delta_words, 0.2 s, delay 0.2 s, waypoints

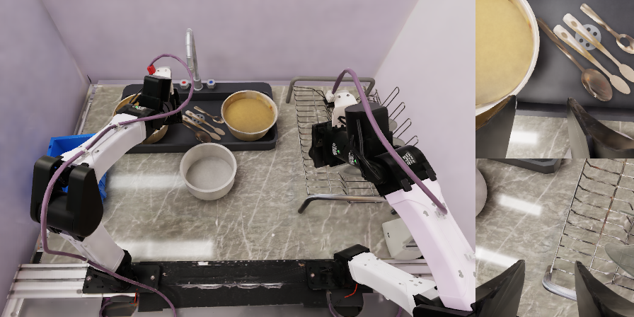R 219 582 382, -23 65 73, 96 1 29, 50. L -203 688 574, -8 62 78, 100 0 10, 50. Camera 860, 2 86 52, 100 -2 0

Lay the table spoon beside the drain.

done
